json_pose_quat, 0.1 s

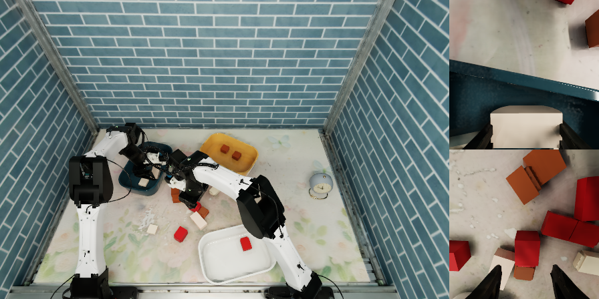R 315 48 67, 4 11 -99, 89 -45 -1, 53. L 469 230 30, -2 -40 -91, -100 3 1, 62. Camera -133 -62 901, 64 -1 -77, 0 -100 1
{"right": {"position": [0.315, 0.048, 0.067], "rotation": [0.035, -0.851, -0.522, -0.045], "gripper": 0.053}, "left": {"position": [0.469, 0.230, 0.030], "rotation": [0.151, 0.682, -0.701, 0.141], "gripper": 0.062}}

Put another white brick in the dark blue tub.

{"right": {"position": [0.319, 0.052, 0.057], "rotation": [0.035, -0.850, -0.522, -0.054], "gripper": 0.054}, "left": {"position": [0.469, 0.229, 0.030], "rotation": [0.152, 0.682, -0.701, 0.141], "gripper": 0.075}}
